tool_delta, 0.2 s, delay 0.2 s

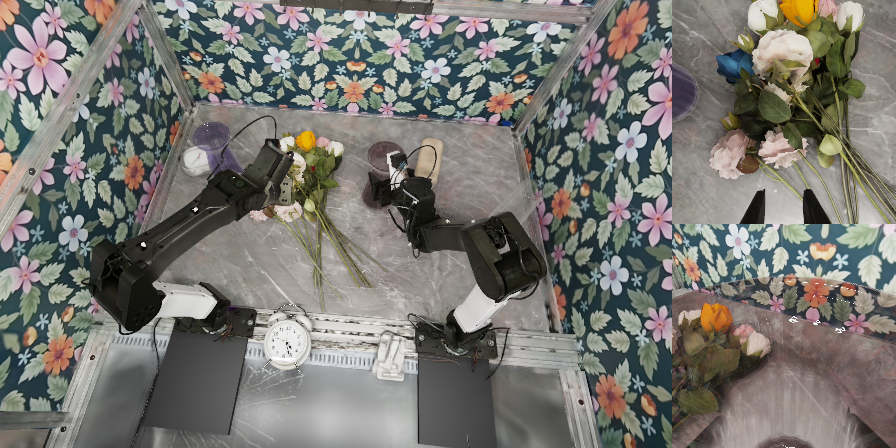R 140 798 578, -37 22 90, 92 0 38, 71. L -138 756 498, 8 79 61, 99 -1 -11, 24. Camera 946, 1 89 46, 100 -1 0

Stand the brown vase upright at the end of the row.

R530501494499506500458 L476526481504475498499
